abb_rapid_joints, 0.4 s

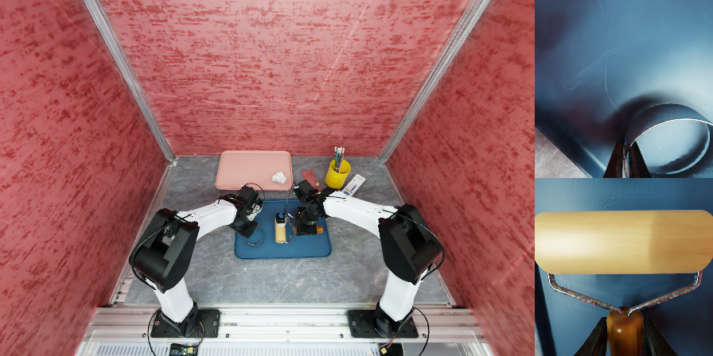R joints 33 110 75 -46 -11 -56, 301 -69 45, 2 23 -97, 100 0 3, 28. L joints -27 104 61 -36 1 7, 308 137 25, 16 -11 -98, -57 -82 -1, 4. Camera -52 59 797, 63 -1 -77, 0 -100 1
T_ROB_R: MoveAbsJ [33.3,109.6,74.6,-45.6,-11.5,-56.2], vmax, fine, tool0;
T_ROB_R: g_MoveTo 28.1;
T_ROB_L: MoveAbsJ [-27.2,103.7,61.4,-35.9,1.4,7.5], vmax, fine, tool0;
T_ROB_L: g_MoveTo 3.8;

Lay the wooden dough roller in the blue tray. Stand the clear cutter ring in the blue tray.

T_ROB_R: MoveAbsJ [33.6,112.3,72.3,-43.1,-13.2,-56.8], vmax, fine, tool0;
T_ROB_R: g_MoveTo 0.0;
T_ROB_L: MoveAbsJ [-27.2,103.7,61.4,-35.9,1.5,7.3], vmax, fine, tool0;
T_ROB_L: g_MoveTo 0.0;
